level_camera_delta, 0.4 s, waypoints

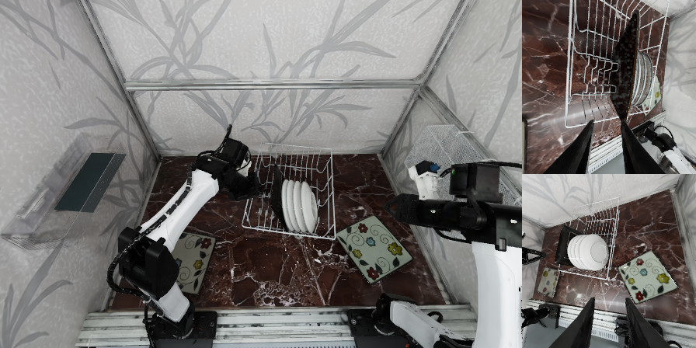R 344 526 326, -26 76 60, 95 32 1, 40. L -20 640 454, 47 84 27, 88 -48 -4, 35. Camera 876, 0 77 64, 100 0 0

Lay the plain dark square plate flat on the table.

R500500500500500500501 L522469523514504485501
